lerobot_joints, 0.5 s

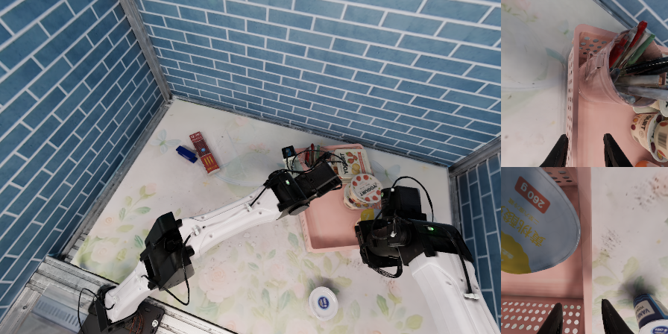R joints 11 100 84 -66 0 76, 347 -242 126, 13 2 -99, -90 -41 -13, 37. L joints -43 137 128 -49 -22 -68, 470 -52 119, 61 -5 -79, 39 -84 36, 36. Camera 153 -2 752, 45 15 -88, 32 -95 0
{"right_j1.pos": 11.0, "right_j2.pos": 100.0, "right_j3.pos": 84.0, "right_j4.pos": -65.7, "right_j5.pos": 0.3, "right_j6.pos": 75.8, "right_grip.pos": 40, "left_j1.pos": -42.8, "left_j2.pos": 137.4, "left_j3.pos": 127.7, "left_j4.pos": -48.8, "left_j5.pos": -22.3, "left_j6.pos": -68.3, "left_grip.pos": 39}

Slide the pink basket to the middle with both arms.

{"right_j1.pos": 10.9, "right_j2.pos": 101.9, "right_j3.pos": 74.3, "right_j4.pos": -54.3, "right_j5.pos": 0.0, "right_j6.pos": 75.8, "right_grip.pos": 39, "left_j1.pos": -42.7, "left_j2.pos": 137.4, "left_j3.pos": 116.5, "left_j4.pos": -37.6, "left_j5.pos": -22.3, "left_j6.pos": -68.2, "left_grip.pos": 39}
